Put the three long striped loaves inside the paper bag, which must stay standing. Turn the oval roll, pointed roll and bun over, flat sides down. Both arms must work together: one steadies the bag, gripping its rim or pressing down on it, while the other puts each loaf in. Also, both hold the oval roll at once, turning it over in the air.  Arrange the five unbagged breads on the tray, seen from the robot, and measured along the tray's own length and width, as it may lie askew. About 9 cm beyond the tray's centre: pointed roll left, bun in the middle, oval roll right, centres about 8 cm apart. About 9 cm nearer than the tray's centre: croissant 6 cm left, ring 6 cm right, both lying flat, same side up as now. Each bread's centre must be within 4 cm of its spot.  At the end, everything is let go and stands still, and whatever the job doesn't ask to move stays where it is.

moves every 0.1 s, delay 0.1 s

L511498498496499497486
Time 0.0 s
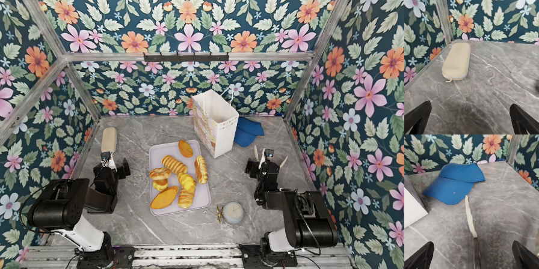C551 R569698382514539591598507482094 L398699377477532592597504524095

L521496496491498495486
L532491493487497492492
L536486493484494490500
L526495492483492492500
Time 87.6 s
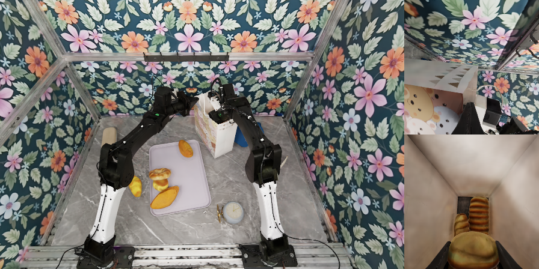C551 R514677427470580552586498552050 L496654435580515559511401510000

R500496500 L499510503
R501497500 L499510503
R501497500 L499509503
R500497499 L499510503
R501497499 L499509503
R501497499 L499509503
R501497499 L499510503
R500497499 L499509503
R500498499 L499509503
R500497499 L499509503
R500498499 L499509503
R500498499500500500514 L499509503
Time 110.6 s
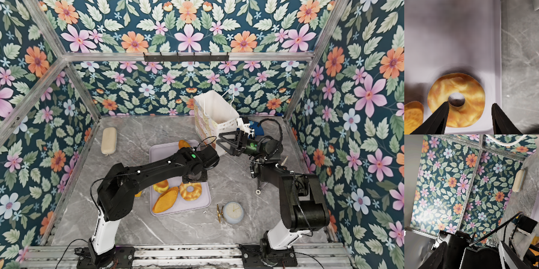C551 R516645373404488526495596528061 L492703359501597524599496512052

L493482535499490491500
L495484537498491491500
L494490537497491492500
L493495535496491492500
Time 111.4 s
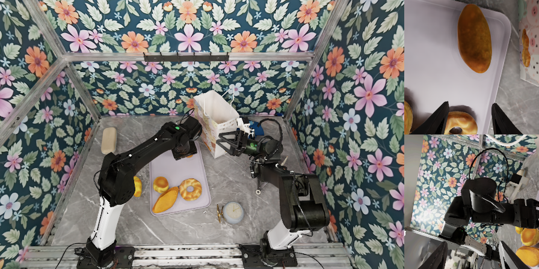C551 R516645373404488526495596528061 L482694385508596527592483534052

L495502530497491492500
L497505525497493493500
L499505520497494493500
L502503515497495494500
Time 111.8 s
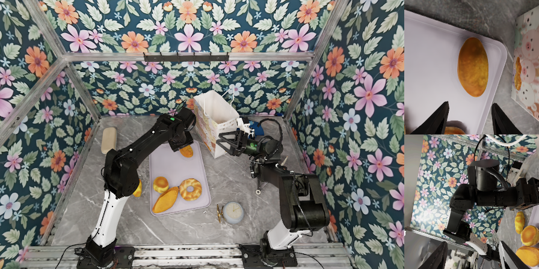C551 R516645373404488526495596528061 L478695396510596527588478543052

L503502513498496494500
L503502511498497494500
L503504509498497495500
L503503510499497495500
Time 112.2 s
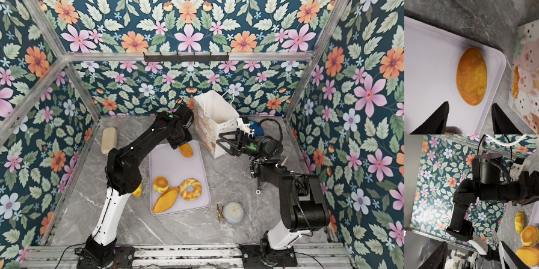C551 R516645373404488526495596528061 L477696400512596527586477546052

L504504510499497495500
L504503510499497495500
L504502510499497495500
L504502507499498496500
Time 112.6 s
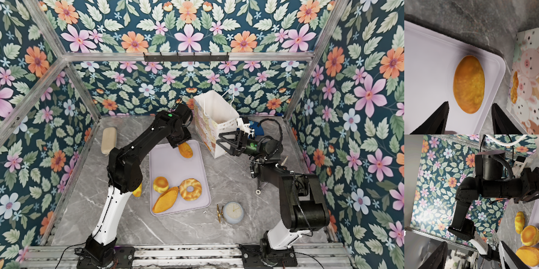C551 R516645373404488526495596528061 L476697402512596527584476548052

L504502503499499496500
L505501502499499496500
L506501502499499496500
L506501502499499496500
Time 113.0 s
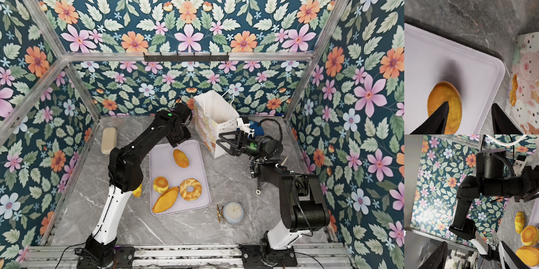C551 R516645373404488526495596528061 L476697403512595527584475549052

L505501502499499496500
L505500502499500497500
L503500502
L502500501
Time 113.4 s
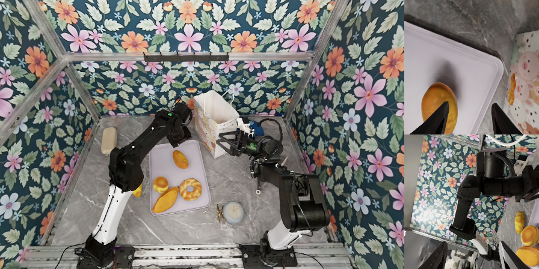C551 R516645373404488526495596528061 L477697403515595526583474550052

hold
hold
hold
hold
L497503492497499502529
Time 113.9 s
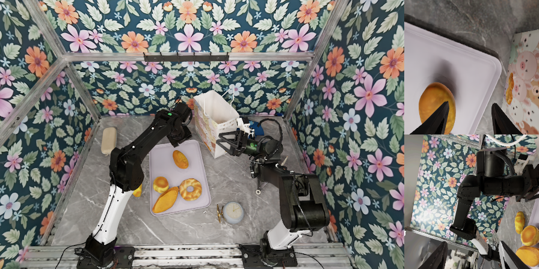C551 R516645373404488526495596528061 L477697404516595526582473550052

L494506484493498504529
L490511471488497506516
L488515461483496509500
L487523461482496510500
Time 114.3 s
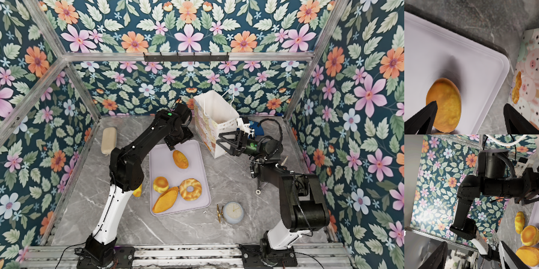C551 R516645373404488526495596528061 L475698400513597520582478553080

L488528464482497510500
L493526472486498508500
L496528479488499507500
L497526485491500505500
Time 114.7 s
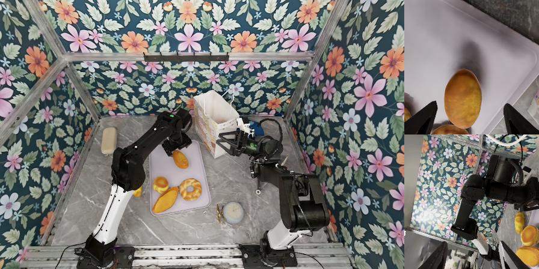C551 R516645373404488526495596528061 L472704393505600507581491559080

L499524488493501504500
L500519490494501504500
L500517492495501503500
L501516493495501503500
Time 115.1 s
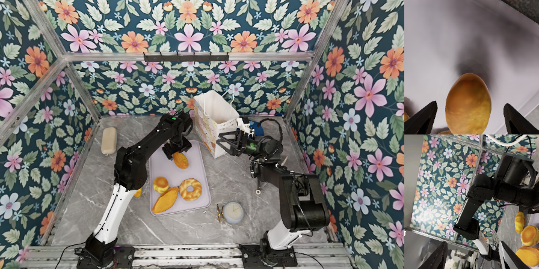C551 R516645373404488526495596528061 L471710391502600502581497559080

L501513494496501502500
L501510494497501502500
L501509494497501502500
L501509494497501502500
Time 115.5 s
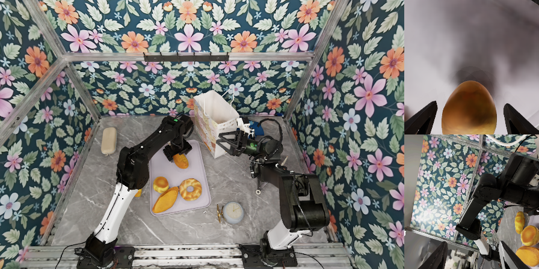C551 R516645373404488526495596528061 L471714391501600499581500559080

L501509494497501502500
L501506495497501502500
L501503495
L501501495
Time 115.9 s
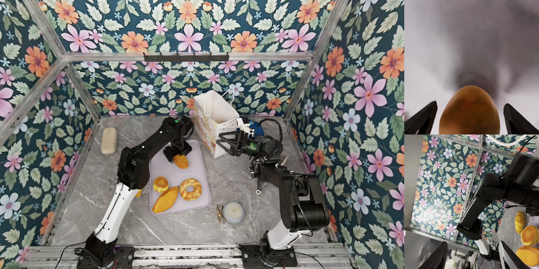C551 R516645373404488526495596528061 L471716391500600498581501559080

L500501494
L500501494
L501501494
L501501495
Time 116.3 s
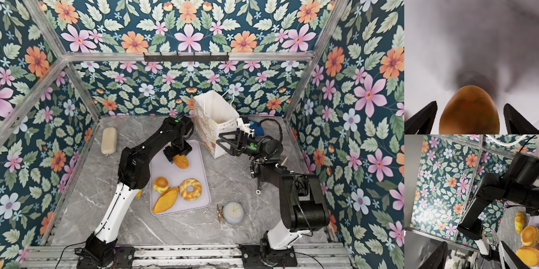C551 R516645373404488526495596528061 L471716390500600497581502559080

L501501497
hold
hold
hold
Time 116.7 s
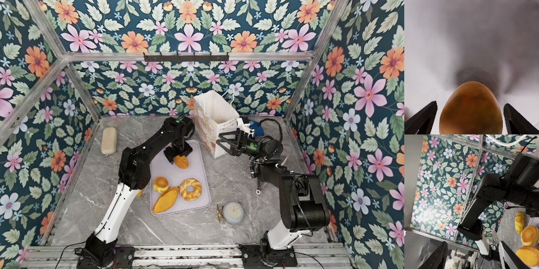C551 R516645373404488526495596528061 L471716389499600496581503559080

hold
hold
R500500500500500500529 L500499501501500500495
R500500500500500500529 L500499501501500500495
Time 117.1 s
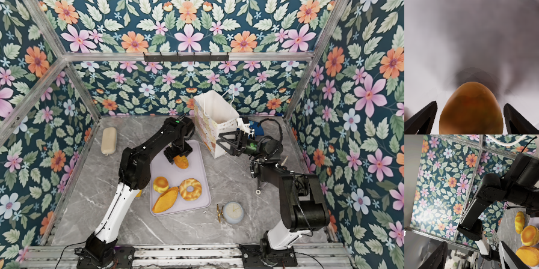C551 R516645373404488526495596528068 L471716389499600496581503559080

R500500500500500500516 L500500501501500500490
L500500501501500500490
L500500501501500500490
L499500500500500500490
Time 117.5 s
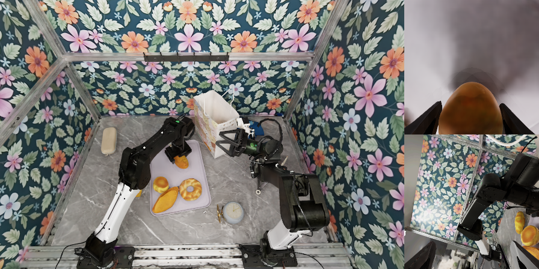C551 R516645373404488526495596528090 L471716389499600496581503559067

L499500500500500500490
L499499499500500500490
L499499499500500500490
L499499499500500500490
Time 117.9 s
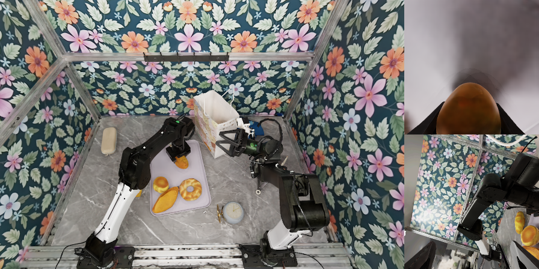C551 R516645373404488526495596528090 L472717390499600496581503559053

L499497499500500500490
L499497499500500500490
L499496499500500500495
L499497499500500500495
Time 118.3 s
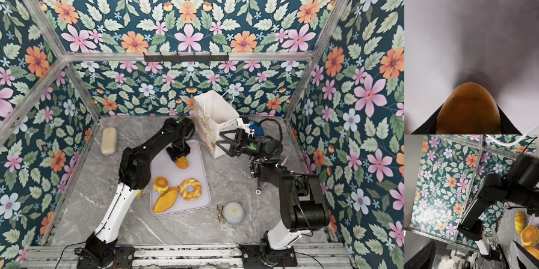C551 R516645373404488526495596528090 L472717390499600496581503559051

L499483499503500498495
L500470500506500497505
L501456499510501493500
L505446502514502489500
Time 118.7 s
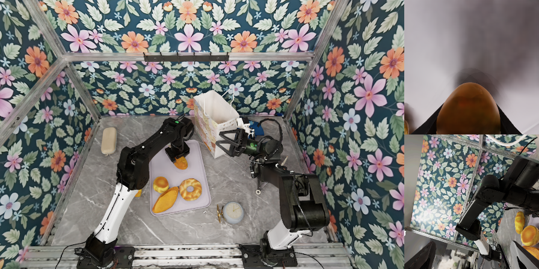C551 R516645373404488526495596528090 L471715388499600497581502559051

L507448504514503488500
L512449505515506483500
L513456501514509480500
L513461495513511478500
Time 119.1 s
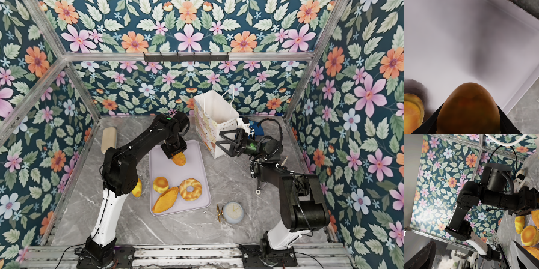C551 R516645373404488526495596528090 L470700385508599507582490556051

L516457497515513475500
L518454501517513473500
L518453502517514472500
L519453501517514472500
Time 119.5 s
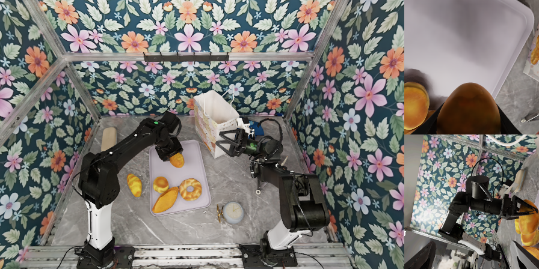C551 R516645373404488526495596528090 L471691378527595512584470546051

L520452500517515473500
L520451499517515473500
L520450499517516472500
L519449498518516472500
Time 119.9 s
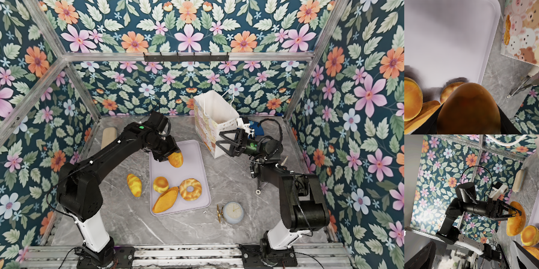C551 R516645373404488526495596528090 L472682374548586517579449534051

L519448496518516472500
R490500494500496500500 L519446495519516472500
R480500488500492500500 L519444494519517472500
R469500481500487500500 L517445495519516473500
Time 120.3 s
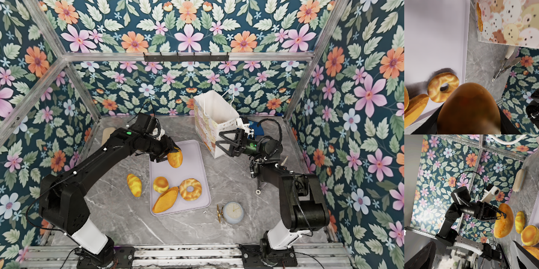C551 R514645372404488525495596528090 L474673369567572518569431520051

R464500478500485500500 L516447496518515474500
R468498480500486500500 L514453497517514477500
R467495480501486500500 L514452496517514478500
R466493480502486500500 L513451494517514478500
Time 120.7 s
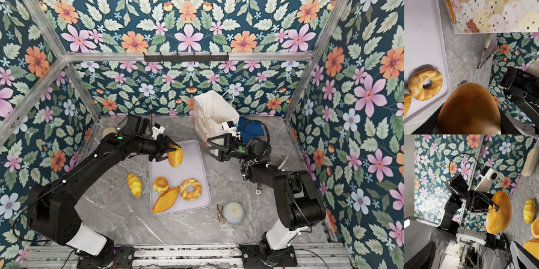C551 R502647365401488510491596525090 L476664366581557516556418508051

R469494482502487500500 L511453494517513479500
R473496484501489500500 L510449492518513477500
R476497487501490500500 L510446490518514475500
R484497492501493500500 L509447490518514477500
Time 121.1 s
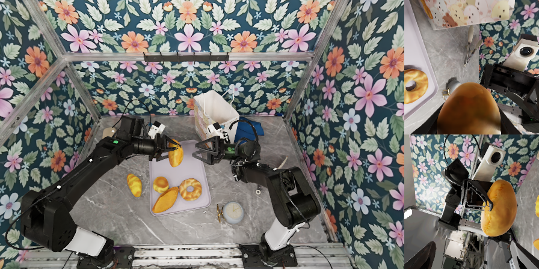C551 R491646358401488496487596524090 L478657363590543513543410498051

R492496496501496500500 L508449491517513478500
R490494499501499502500 L507457495515510484500
R482491498501499503500 L505466497512507488500
R476489498501499504500 L504472499511506491500
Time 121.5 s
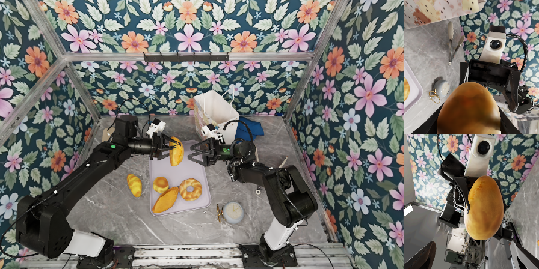C551 R487646356401488491486596524090 L480650361596528509529405489051

R477489502500501505500 L502476500510505493500
R482490506500504504500 L502478500510504494500
R487492508500505504500 L501479500509504494500
R489492508500504504500 L501480501509503495500
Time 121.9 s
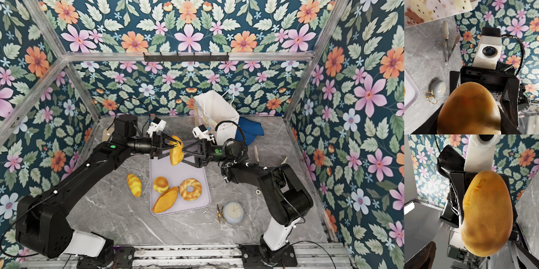C551 R480645353402485488483596523090 L480648360596525507526404486051

R489491508500504504500 L501483501507502496500
R489491507500503503500 L501487501506501497500
R490491506501503503500 L501491502504500498500
R490491506501503503500 L501494502
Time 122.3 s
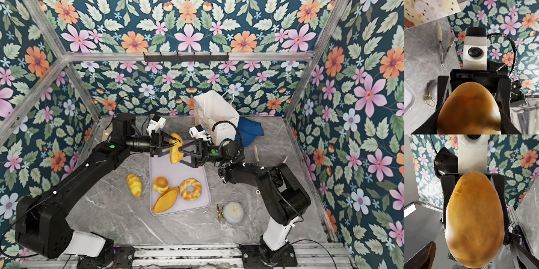C551 R477644353402483489481596522090 L480645360598521506522404480051

R491493506501503503500 L500497502
R494494507500503502500 L500498501
R496494507500503502500
R498494507501503502500
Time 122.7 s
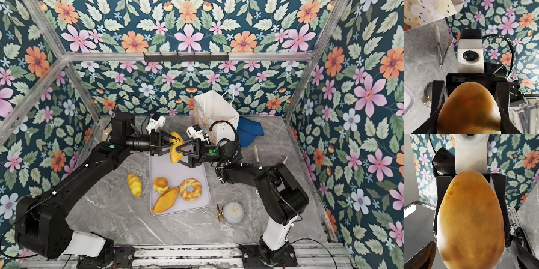C551 R475643353402482489480595523090 L480644360598520506521405479051

R498494506501503502500
R498494506501503502500
R498494506501502502500
R499495505
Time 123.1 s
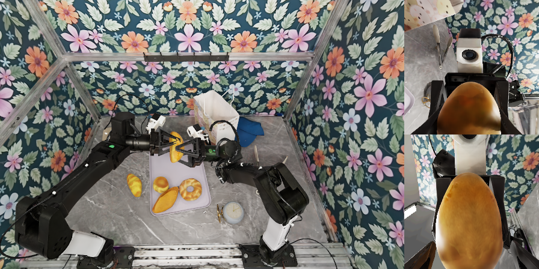C551 R475643354402482490480595523090 L480643361598520506521405479051

R499498503
hold
hold
hold
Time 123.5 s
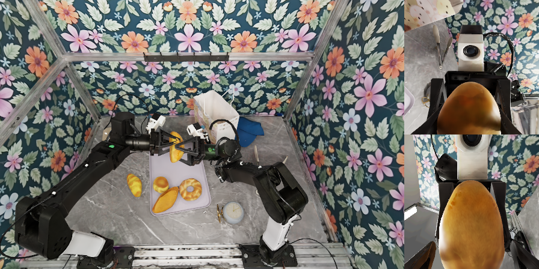C551 R475642355402481491479595523090 L480643361598520506521405478051

hold
hold
hold
hold
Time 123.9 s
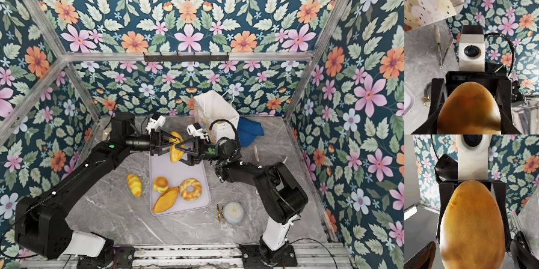C551 R475642355402481491479595523090 L480644361598520507521405479051

R501499499500500500495
R501499499500500500495
R500499499500500500490
R500499499500500500490
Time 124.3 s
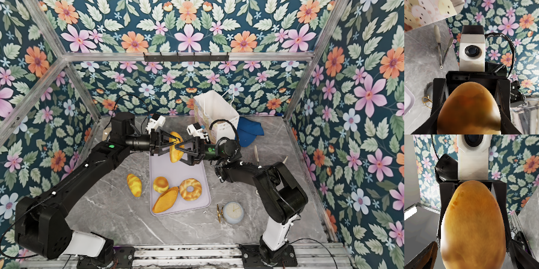C551 R475642355402481491479595524084 L480644361598521507522405479051

R501499499500500500490
R501499499500500500490
R501500500500500500490
R501500499500500500490
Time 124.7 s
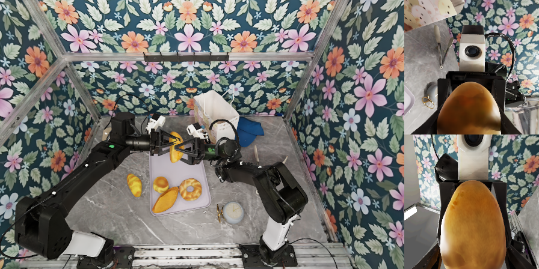C551 R475642355402481491479595524068 L480644361598521507522405479051

R501500499500500500490
R501500499500500500490
R500500499500500500490
R501500500500500500490
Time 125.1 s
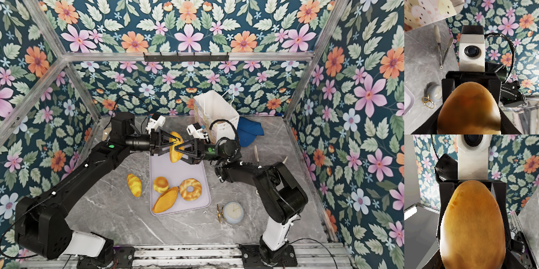C551 R475642355402481491479595524054 L480643361598521507522405479051

R501500499500500500490
R500500499500500500490
R500500499500500500495
R501500499500500500495
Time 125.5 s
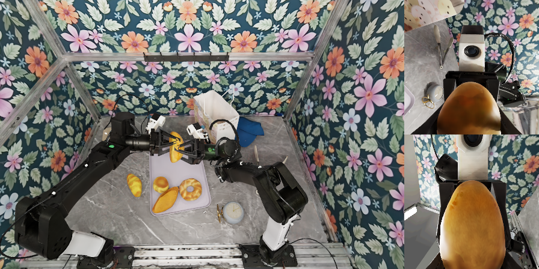C551 R475642355402481491479595523050 L480643361598520507521405479051

R500500500501500494495 L500500500501500494500
R500500500502500488505 L500500500501500488500
R500502500502500482500 L499500500502501483500
R500501500503500480500 L500498500503501481500
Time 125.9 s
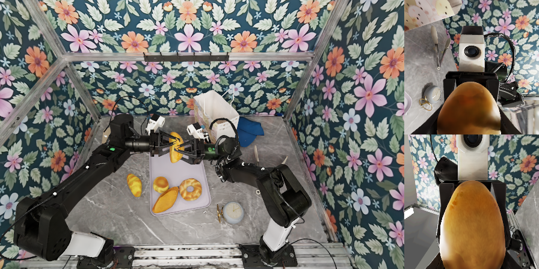C551 R474642355401486492485596523050 L480644360599515507516404479051

R500500500503499479500 L500497501503501480500
R501502500503499478500 L500498501503501479500
R502504500503499478500 L500500502503501478500
R503506498502499478500 L500502500502501478500
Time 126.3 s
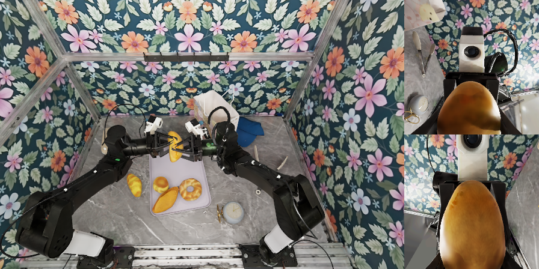C551 R474642356400506492503596526050 L479642361600495508497403476051

R504505496501499484500 L500502497502501484500
R503503495501499490500 L500502495501501490500
R503502495500498495500 L500503495501501495500
R503502496500499497500 L501503496
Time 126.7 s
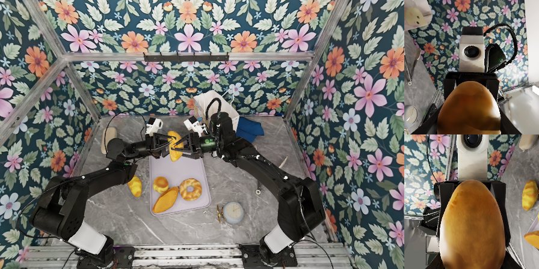C551 R474643356402520493517594529050 L479642362598481507484405474051

R503502497 L501504497
R502502497 L501504498
R502502498 L500504499
L500503500
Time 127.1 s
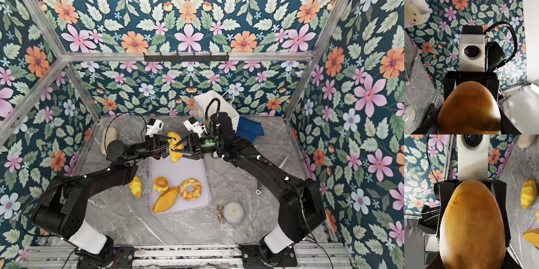C551 R474643355403521492518594529050 L479642361598480506482405473051

hold
hold
hold
hold
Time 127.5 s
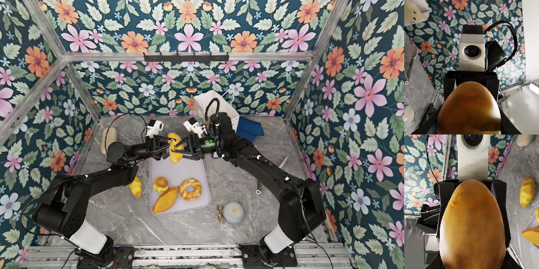C551 R474644355403522492519594529050 L480643360598479506481405474051

hold
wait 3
L500500502500499500538
L500500502500499500538
L500501501499499501523
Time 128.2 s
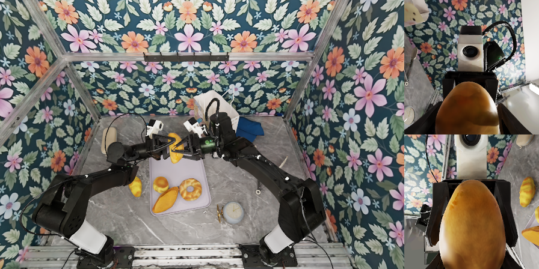C551 R474644355403523492520594528050 L479642360597478506481406473076

R499497499 L501502500
R499497499 L501502500
R499497499 L501502499
R509496501 L488504498499501503500
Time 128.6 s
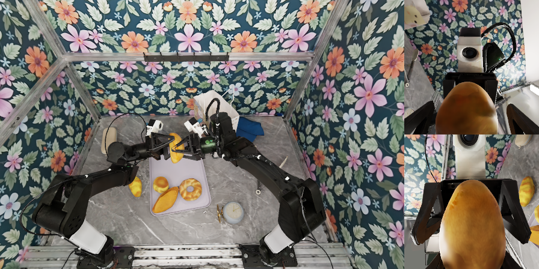C551 R474644355403523492520594527050 L479643361597479507481405474087

R520494502 L476506496499501505500
R524504508502500494500 L468511493499502510500
R522513510502500488500 L466515491497503515500
R512525512503500482500 L477522489495505520500
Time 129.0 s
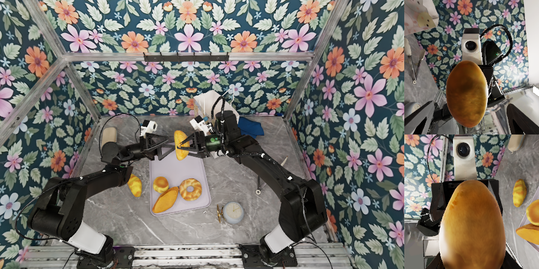C551 R480644359403525496523593527050 L472644362598484510487404474087

R505543517501501476500 L486530488493506523500
R503561522498503472500 L492537491490507525500
R504566523497505469500 L493540493488506526500
R505563521499505469500 L491543492487505528500
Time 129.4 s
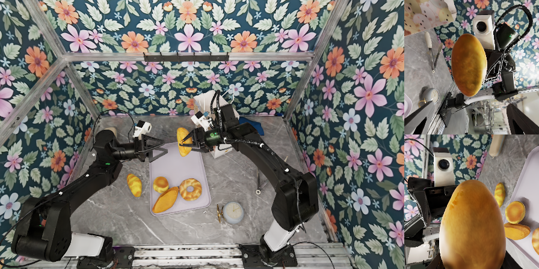C551 R481651366410543501541586530050 L468649360600503509505403476087

R505557520500504470500 L489545488486505530500
R504554520501504470500 L487547486486505531500
R504555521501504470500 L486551485484505533500
R505557521500505469500 L485553483483505533500
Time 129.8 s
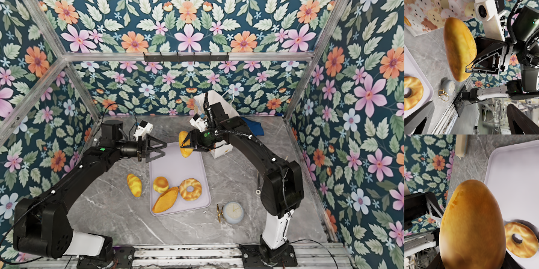C551 R482665374425565507564571528050 L466656361596526508527406481087

R506557521500505469500 L486549480483504531500
R507556521500505469500 L486543480485504528500
R508555521500505469500 L489537483486504526500
R509554520500505469500 L490532488488503525500
